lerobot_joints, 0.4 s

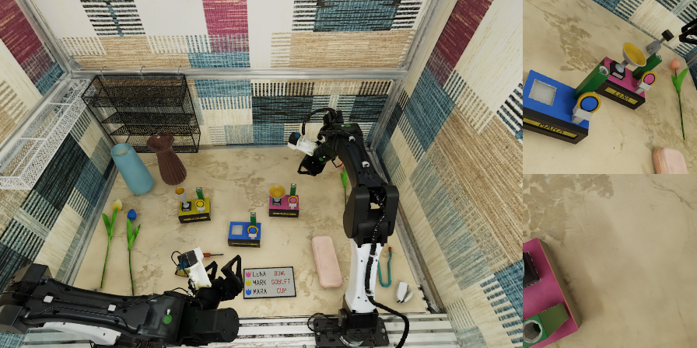R joints 2 122 118 -67 -26 -54, 483 -217 176, 27 44 -85, 86 -51 1, 51. L joints -95 71 45 -29 -68 -92, 135 33 209, 90 -29 -33, -5 -81 59, 79. Camera -116 -60 887, 62 -1 -78, -3 -100 -1
{"right_j1.pos": 2.3, "right_j2.pos": 121.6, "right_j3.pos": 118.1, "right_j4.pos": -66.5, "right_j5.pos": -26.0, "right_j6.pos": -53.8, "right_grip.pos": 55, "left_j1.pos": -95.1, "left_j2.pos": 71.1, "left_j3.pos": 44.7, "left_j4.pos": -29.2, "left_j5.pos": -68.0, "left_j6.pos": -91.6, "left_grip.pos": 85}

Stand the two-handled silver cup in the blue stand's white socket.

{"right_j1.pos": -5.1, "right_j2.pos": 123.4, "right_j3.pos": 113.9, "right_j4.pos": -52.6, "right_j5.pos": -38.1, "right_j6.pos": -55.4, "right_grip.pos": 55, "left_j1.pos": -95.1, "left_j2.pos": 71.1, "left_j3.pos": 44.7, "left_j4.pos": -29.2, "left_j5.pos": -68.0, "left_j6.pos": -91.6, "left_grip.pos": 85}
